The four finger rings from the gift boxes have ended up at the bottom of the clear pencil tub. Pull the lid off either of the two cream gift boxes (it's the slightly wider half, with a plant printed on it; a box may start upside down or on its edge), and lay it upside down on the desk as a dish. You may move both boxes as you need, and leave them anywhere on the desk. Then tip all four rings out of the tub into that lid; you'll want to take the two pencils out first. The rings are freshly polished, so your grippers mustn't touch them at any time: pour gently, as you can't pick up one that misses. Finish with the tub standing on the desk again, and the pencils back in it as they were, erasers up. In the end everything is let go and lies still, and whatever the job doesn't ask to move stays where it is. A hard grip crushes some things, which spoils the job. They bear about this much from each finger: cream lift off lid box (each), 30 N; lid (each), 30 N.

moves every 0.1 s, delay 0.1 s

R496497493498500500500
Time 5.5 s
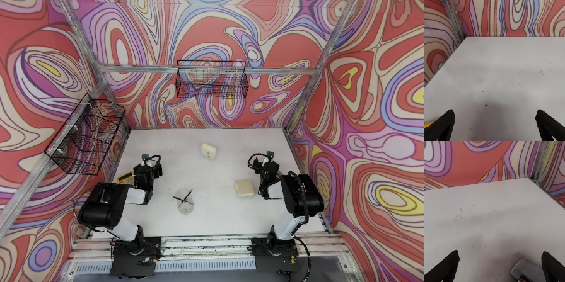C550 R578704392521531593597501477091 L414703384476534591597511522092

R492494485497499500500
R482488465493499501500
R473484449490499502500
R468491436486500502500
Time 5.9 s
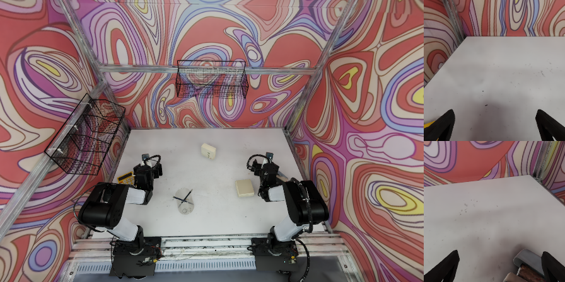C550 R574701386518534592598501480091 L414703384476534591597511522092

R469505428482501502500
R473523422476503501500
R476531418473504499500
R482537419473506498500
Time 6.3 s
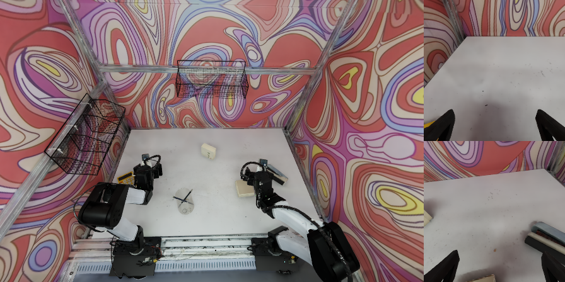C550 R557694367508542590599505489091 L414703384476534591597511522092

R487538421475507496500
R494542432480509496500
R497544441485511496500
R505537459491512497500
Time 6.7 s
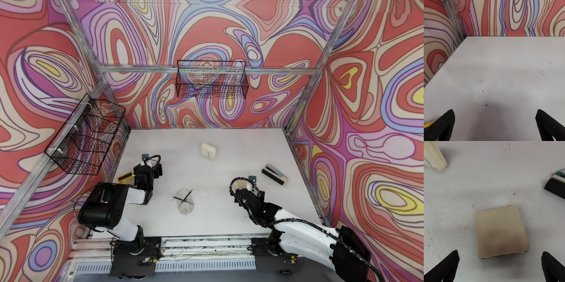C550 R544707341504564576600501494091 L414703384476534591597511522092

R508528472495512498500
R512512487500511501500
R512502496503509501500
R512499499503506499500
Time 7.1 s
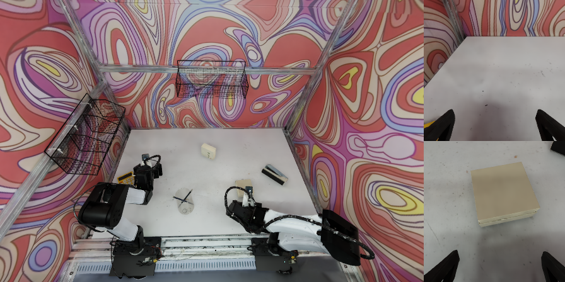C550 R543715334509570571599501487091 L414703384476534591597511522092

R511499500503504497500
R511499500503503496500
R511499500503502496500
R509499499502502496500
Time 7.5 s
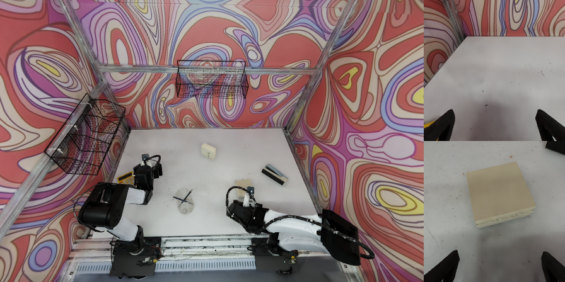C550 R544715334510569572599501485091 L414703384476534591597511522092

R506499499501501497500
R502498500
hold
hold
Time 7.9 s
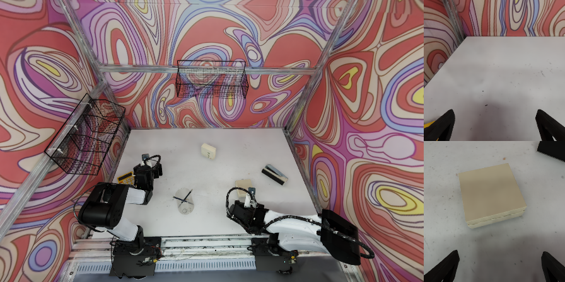C550 R547715334513567573599498484091 L414703384476534591597511522092

R498499501
R498499501
R498499501
R498499501
R498499501
R498499501
R498499500
R496500510
R494501521501499501500
R494501525
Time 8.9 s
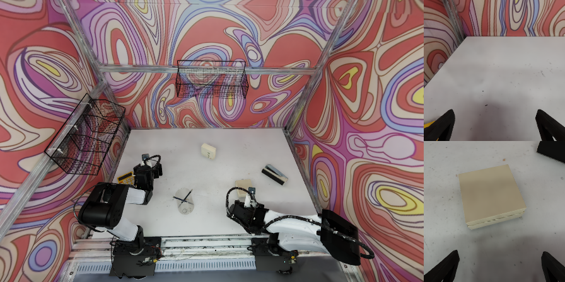C550 R547715336515567573598498482091 L414703384476534591597511522092

R491501524500497502500
R490501518499495502500
R491501515499495502500
R494501510499495502500
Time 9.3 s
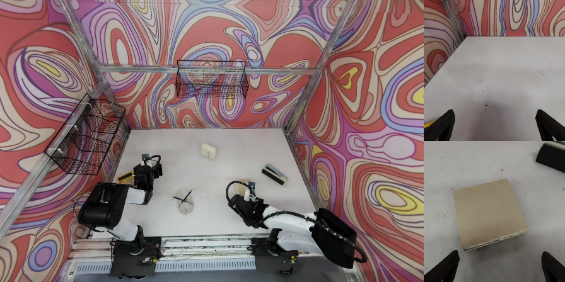C550 R548715342516566573598497481091 L414703384476534591597511522092

R497501508499496502500
R501501506499496502500
R504502504499496502500
R504503503499494502500
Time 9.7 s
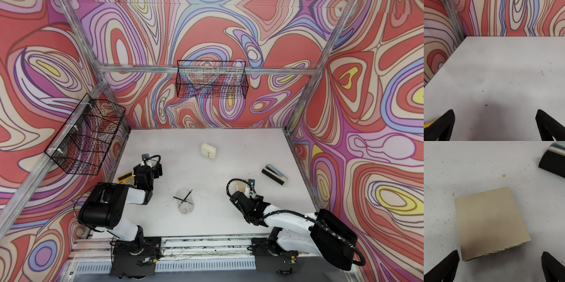C550 R548714345515566574598498482091 L414703384476534591597511522092

R502506501498491501500
R499506503498487501500
R497506504498484500500
R495506505498482500500
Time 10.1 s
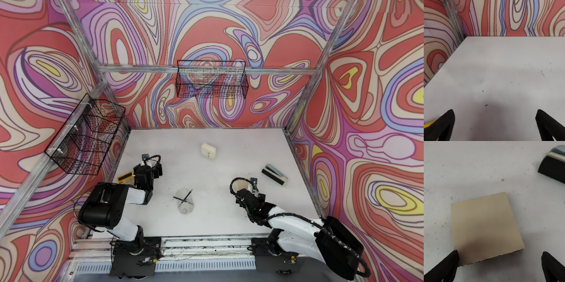C550 R551714347510566574599499488091 L414703384476534591597511522092

R492506506498480500500
R491506504498483500500
R489507502498483500500
R487509502498483501500
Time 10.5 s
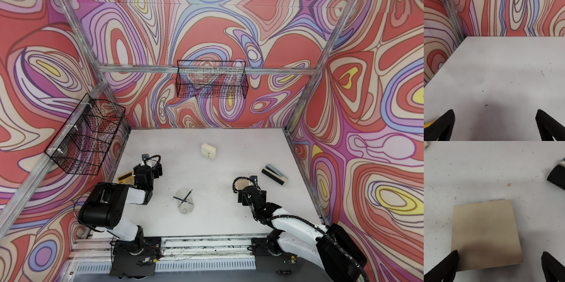C550 R551714349501566575600498500091 L414703384476534591597511522092

R489509500498486501500
R490509498498489501500
R492509496498491501500
R494509495498494501500
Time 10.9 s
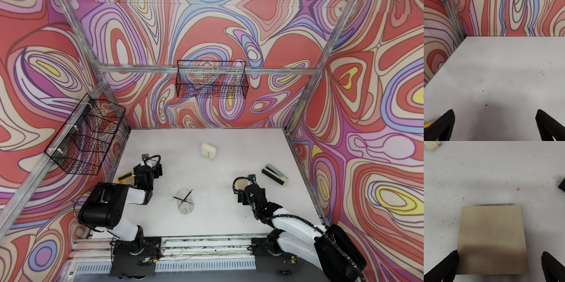C550 R549714351495566575600498508091 L414703384476534591597511522092

R495509495498495501500
R496509495497495501500
R496509495497496500500
R498508495497497500500
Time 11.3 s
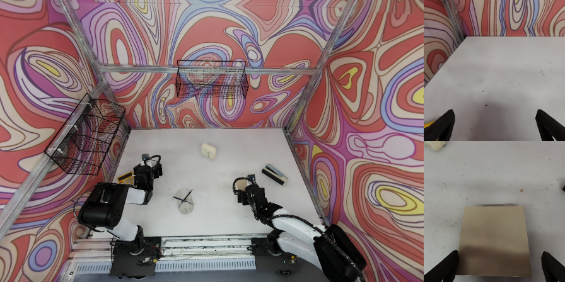C550 R548714351493565575600499510091 L414703384476534591597511522092

R499508494497498499500
R502507494497499498500
R502507494497499498500
R504507495497500498500
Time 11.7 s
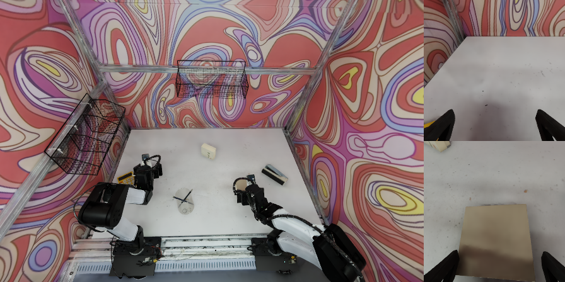C550 R548714351491565575599501511091 L414703384476534591597511522092

R503507495497500498500
R503507495497500498500
R503506495497500498500
R503505496497500498500
R503505496497500498500
R502505496
R502505496
R502505496
R503504497
R502504497
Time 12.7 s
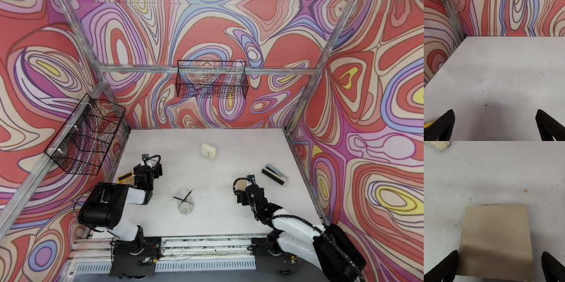C550 R548714351491565575599501511091 L414703384476534591597511522092

R502503498
R501502498
R501502498
R501502498
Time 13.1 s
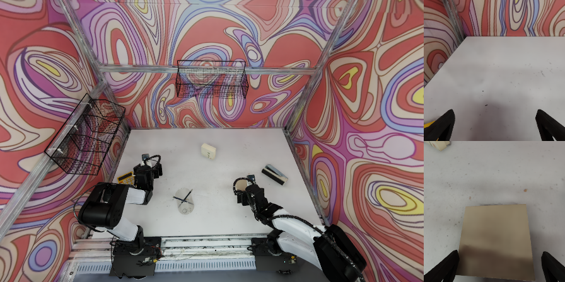C550 R548714350491566575599500511091 L414703384476534591597511522092

R501502499
R501502499
R501502499
R501502499
R501502499
R501502499
R500502498
R500503498
R498503496
R496504495
R496504494
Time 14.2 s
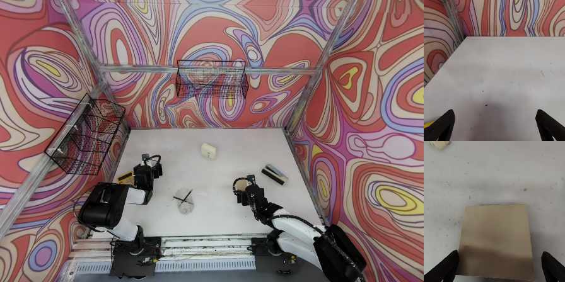C550 R547714350491566575599500511091 L414703384476534591597511522092

R497504495
R500504496
R501504498
R502503498
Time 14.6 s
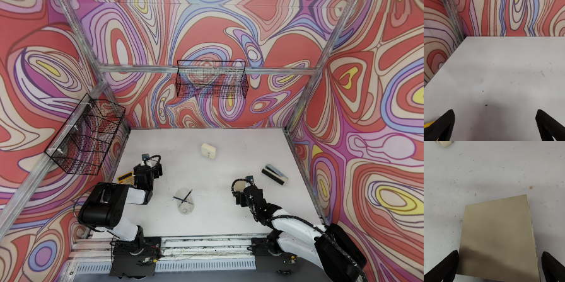C550 R546715349490566574599501513091 L414703384476534591597511522092

R502503499
R502503499
R503502499
R503502499
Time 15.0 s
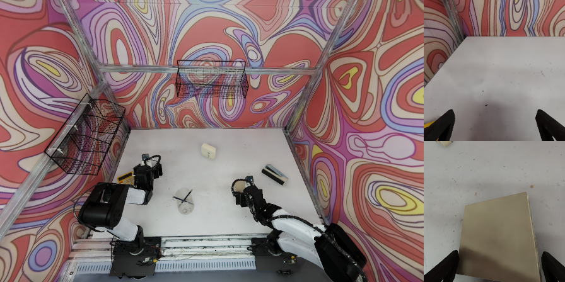C550 R545715349490566574599501513091 L414703384476534591597511522092

R503502499
R503502500
R503502500
R503502500
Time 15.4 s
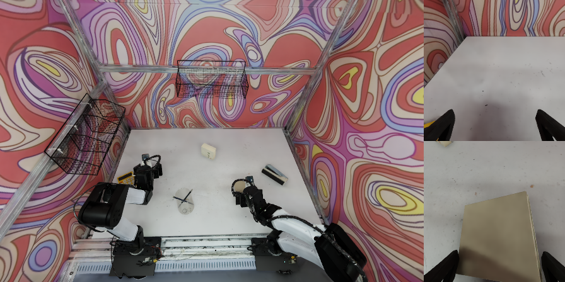C550 R545715349490566574599501513091 L414703384476534591597511522092

R503502500
R503502500
R504501500
R505500500
R506499500500499499500
R507498500
R507497500500497499500
R507495501501496499500
R504493502501497499500
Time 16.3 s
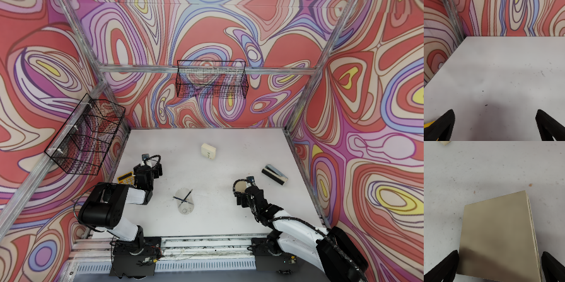C550 R547715348488567573599502514091 L414703384476534591597511522092

R501492503502497499500
R498491504502498499500
R498490504
R498490505
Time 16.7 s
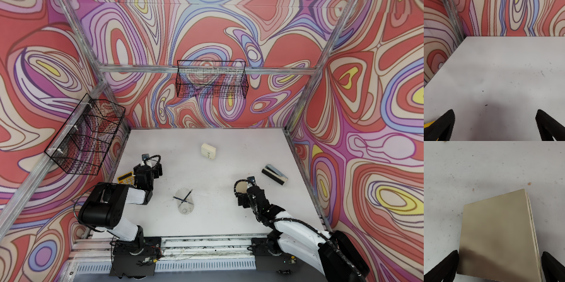C550 R548715348488568572599501515091 L414703384476534591597511522092

R498490505503499500500
R498490505503499500500
R498490506503499501500
R499490506503500501500
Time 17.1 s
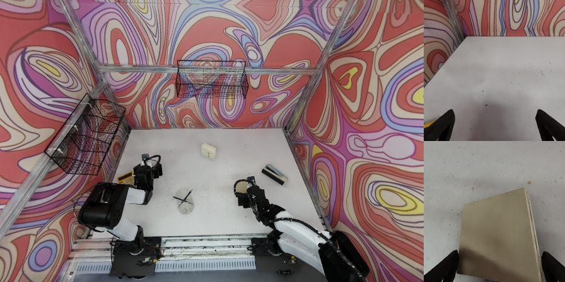C550 R548715347489569572599500516091 L414703384476534591597511522092

R497490506504499501500
R497490506504500501500
R497490507504500502500
R497491507504501503500
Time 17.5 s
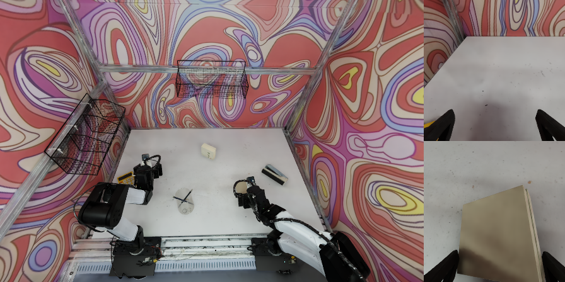C550 R548715347489569571599499517091 L414703384476534591597511522092

R497491507504501503500
R497491507504501503500
R497492506504501503500
R498493506503501502500
R498494505503501502500
R498494505503501502500
R497493505503501502500
R498494505503501502500
R498494505503501502500
R498494505503501502500
R498494505502501502500
R498495504
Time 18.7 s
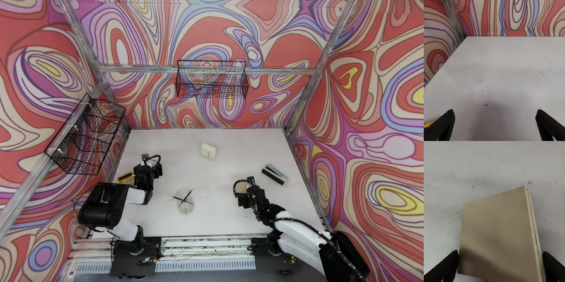C550 R548715347489569571599498517091 L414703384476534591597511522092

R498495503
R498496503
R498496503
R498496502
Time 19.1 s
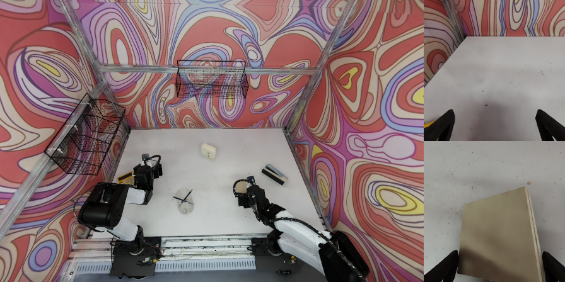C550 R548715347489569572599498517091 L414703384476534591597511522092

R498496502
R498497502
R498498501
hold
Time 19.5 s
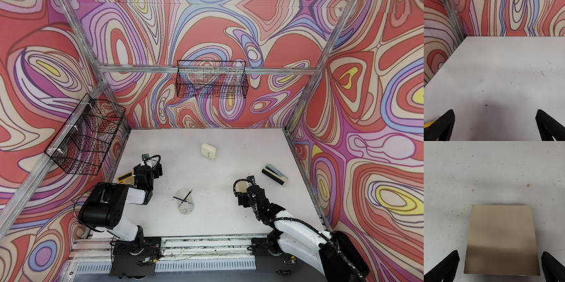C550 R548714348489568572599499516091 L414703384476534591597511522092

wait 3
R501500500
R503500500
R503501500
R502501499
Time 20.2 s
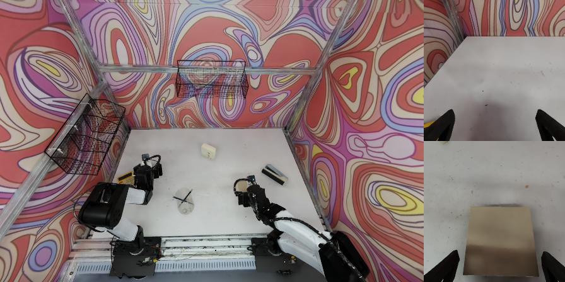C550 R548714348489568573599499515091 L414703384476534591597511522092

R500504498
R499505498
R499507497
R499510496
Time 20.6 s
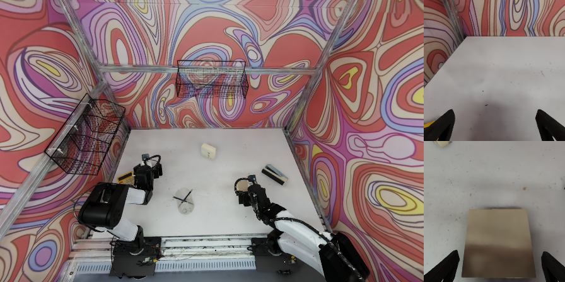C550 R549713349489567574599500514091 L414703384476534591597511522092

R500513496499497499500
R500515494498497498500
R501515493498497498500
R501512494497498498500
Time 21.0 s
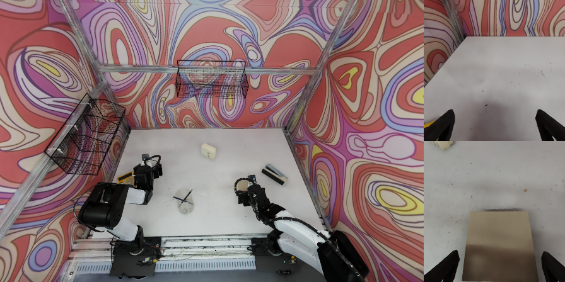C550 R548713350489566575599501514091 L414703384476534591597511522092

R501511494497498498500
R501511493497498498500
R501510493498498498500
R501509494498498498500
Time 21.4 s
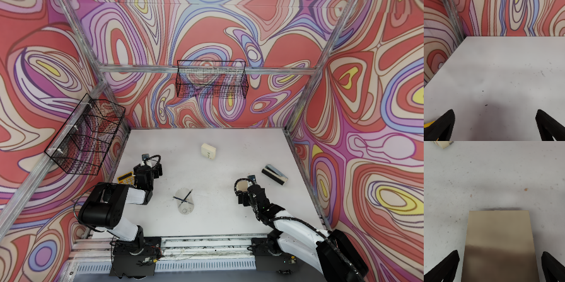C550 R548715349489566574599500514091 L414703384476534591597511522092

R501507496498498498500
R500503498
R499502499
hold
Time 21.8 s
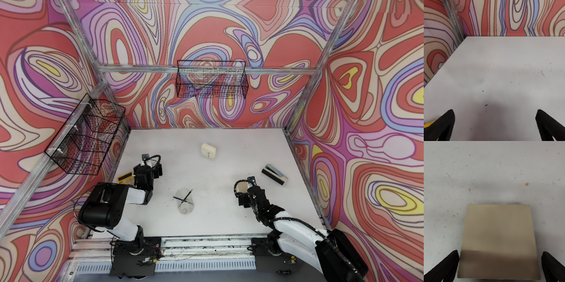C550 R549716348489567573599499516091 L414703384476534591597511522092

hold
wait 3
R500500500500500500495
R500500500500500500495
R500500500500500500492
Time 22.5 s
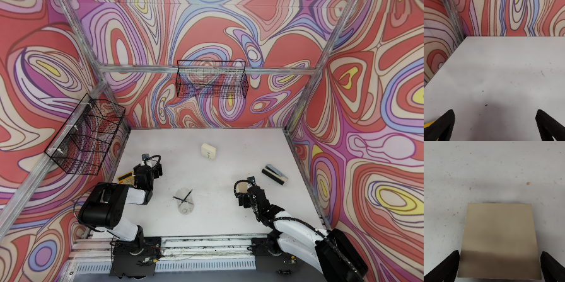C550 R549716348489568573599499516088 L414703384476534591597511522092

R500500500500500500492
R500500500500500500492
R500500500500500500492
R500500500500500500495
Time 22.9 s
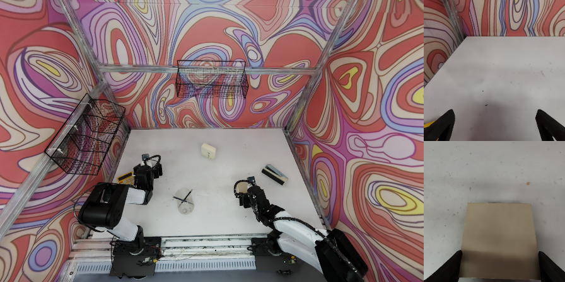C550 R549716348489568573599499516082 L414703384476534591597511522092

R500500500500500500495
R500495500500500500506 L503501500499502500500
R500490500 L506502500499505500500
R497478501500498500500 L514504500497511501500
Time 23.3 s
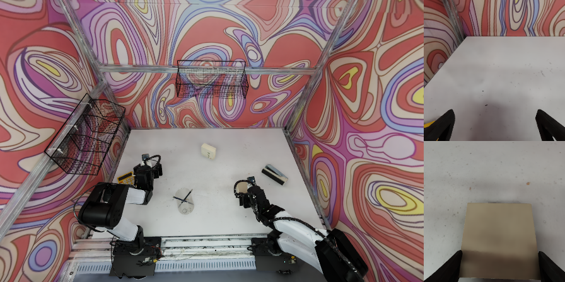C550 R549716348489568573599499516082 L414703384476534591597511521092

R494466504500496501500 L522506500495517502500
R481463512501488501500 L529509500493523502500
R470469515500481500500 L534510500492527503500
R461481518499473499500 L537508500492530503500
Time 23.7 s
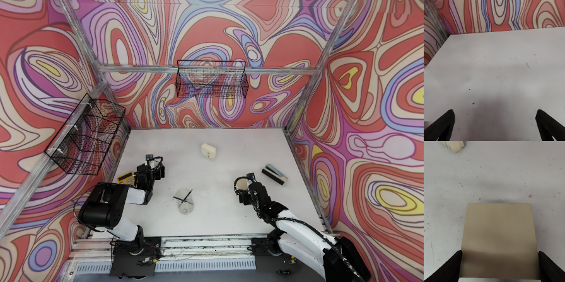C550 R545708350483566573597500523082 L420706384490539591599512505092

R454486520499467499500 L538506501493531502500
R448483524501464501500 L539503503494532502500
R442475527504461503500 L539503503494532502500
R439473530506460505500 L539507501493532502500
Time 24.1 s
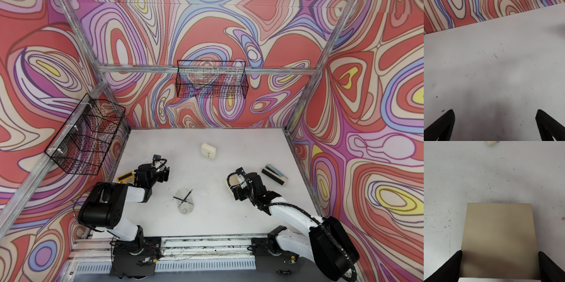C550 R532708356464573558585500553082 L432709385519547586595513472092

R440476528506460505500 L539511498492532502500
R442486525505460505500 L537513493493532500500
R443492523504460504500 L536512489494532498500
R444498522504460504500 L534511484497533495500
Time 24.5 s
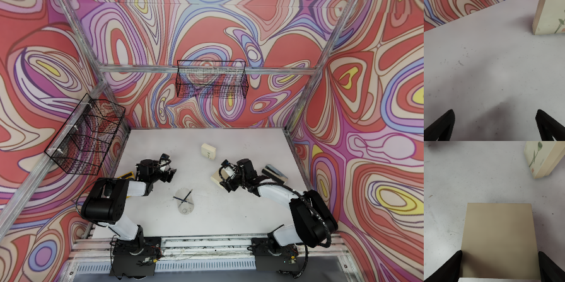C550 R517706364445572543563501578082 L442712384540552575585511448092

R446501521503460504500 L533509482499533493500
R447504517502459504500 L532507480500533490500
R448506514500459503500 L533504479502533489500
R455509507499463503500 L533501479503532488500
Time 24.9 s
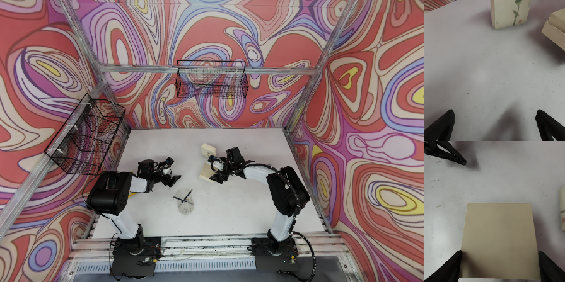C550 R499710376431570519526499597082 L452717379566551555563503423092

R463511502498467502500 L532500478503532488500
R476513490496476502500 L530500481503528489500
R485515486495483501500 L529500483502524490500
R493512484494490501500 L529501485501517492500
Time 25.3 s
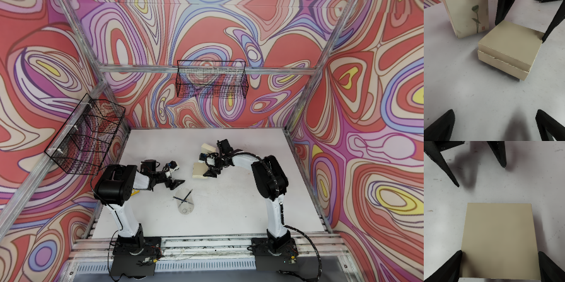C550 R490715380428569503502498600082 L460719375582543538542499409092

R494507488495494502500 L529502488501512494500
R495503491496496502500 L526501492501508496500
R496502492496497501500 L522501496501504496500
R496503492496497501500 L515500498500502497500
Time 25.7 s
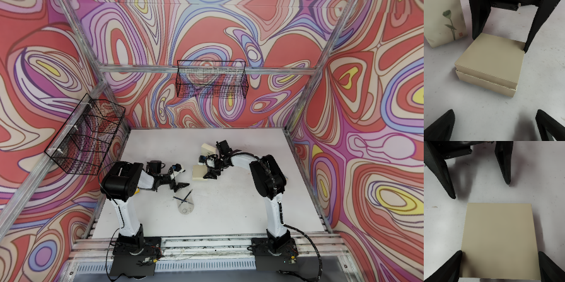C550 R490716379427569501499498600082 L467720372586541530534499406092

R496503492496497501500 L511501499
R496503492495497501500 L505502499
R496502493496498501500 L503503499
R498501494497498500500 L502503498
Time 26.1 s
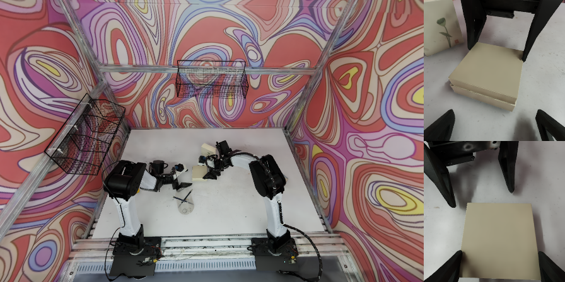C550 R489716378426568498497499600082 L470720372587538530532500405092

R499501495 L501503497
R500501497 L501503497
L502503497
L502503497
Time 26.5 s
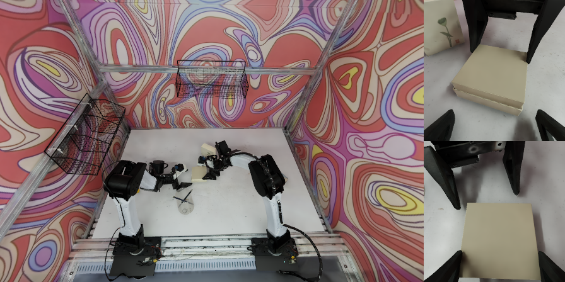C550 R489716377427568497496501600082 L470720372587538530533500406092

L501503497
L500501498
hold
hold
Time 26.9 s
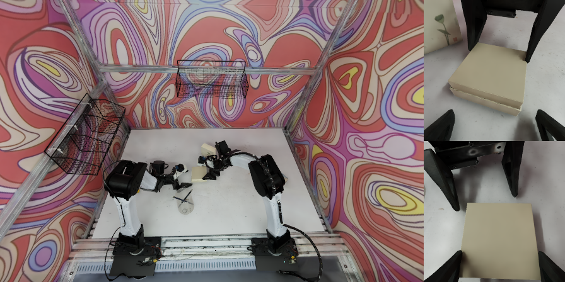C550 R489716377427568496496501600082 L471721372587539529533498405092

hold
L502498502
L504497505501502500500
L504497510
L504497514
L503497516
L502498515
L503498513501505500500
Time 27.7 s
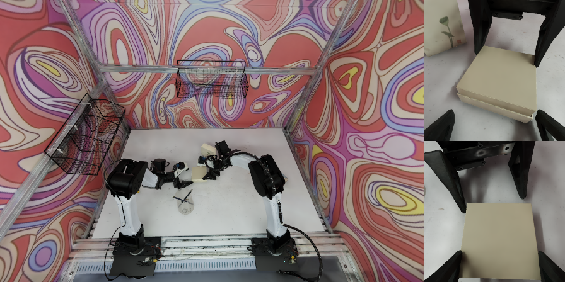C550 R489716377427568496496501600082 L471720376587539529532498405092

L504498512501508500500
L506498509502511500500
L507497508503513500500
L507496507504514501500
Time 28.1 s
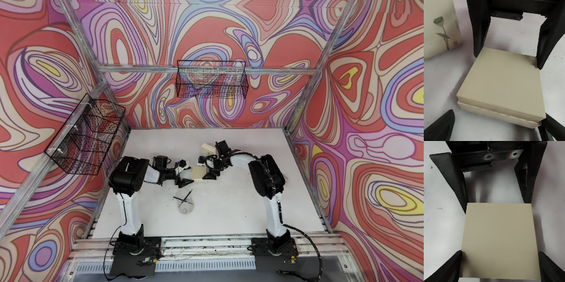C550 R489716378427568497496500600082 L474721377590539520523495403092

L508496506504515501500
R499500498 L511496503504513501500
R499500497 L513496501504510500500
R499500496 L514496500504508500500
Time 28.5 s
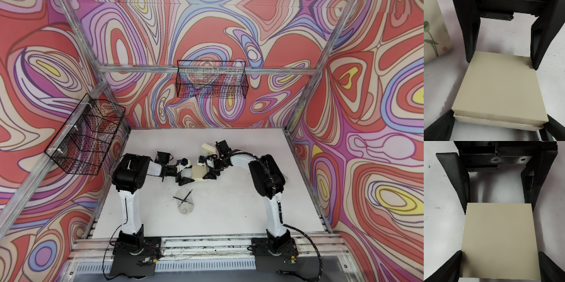C550 R489716378427568498497500600082 L476721378592539509512496401092

R499500497 L512496500503506500500
R499500498 L509497499502505500500
L507498499502504500500
L508499498502503500500
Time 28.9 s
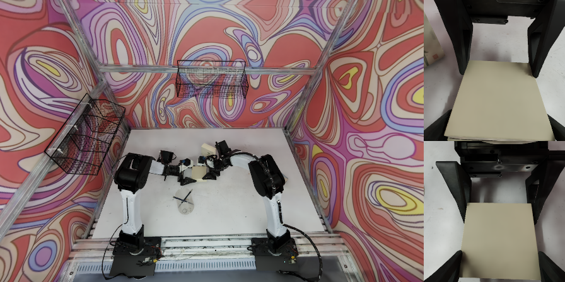C550 R489716377426568496496501600082 L479721377592539505507497400092

L509500497502503499500
L509500498502503499500
R501501501 L505500499
R502501501 L503500499
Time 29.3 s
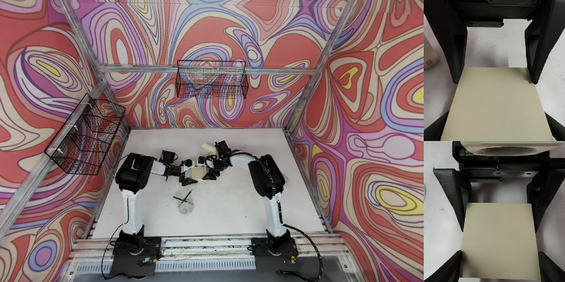C550 R488716377426568496495501600082 L481721377592539504505499400092

R502501501
hold
R502501500
hold
